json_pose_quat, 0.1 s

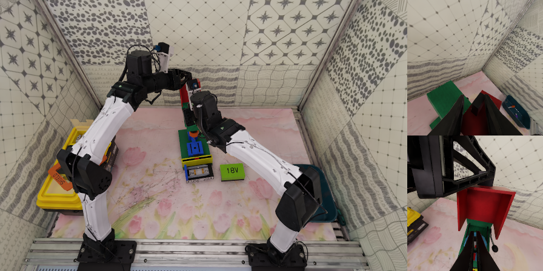R 429 6 342, 87 35 -35, 38 -93 2, 6. L 512 32 408, 66 -70 -26, -59 -71 39, 35. Camera -120 -50 883, 60 2 -80, 2 -100 0
{"right": {"position": [0.429, 0.006, 0.342], "rotation": [0.100, -0.806, -0.165, -0.560], "gripper": 0.006}, "left": {"position": [0.512, 0.032, 0.408], "rotation": [0.350, 0.778, -0.158, 0.497], "gripper": 0.035}}

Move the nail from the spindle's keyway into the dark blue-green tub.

{"right": {"position": [0.415, -0.030, 0.349], "rotation": [0.097, -0.798, -0.194, -0.563], "gripper": 0.000}, "left": {"position": [0.510, 0.031, 0.407], "rotation": [0.351, 0.784, -0.158, 0.488]}}
